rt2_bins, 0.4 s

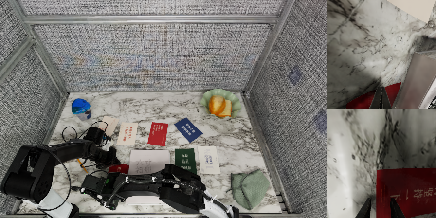R 122 174 22, 22 24 -94, 97 -10 21, 29. L 263 169 14, 9 -52 -85, 15 -84 53, 0. Camera -124 -53 888, 64 0 -77, 0 -100 0

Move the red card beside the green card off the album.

0 131 127 125 128 128 127 178 128 127 126 128 128 128 255
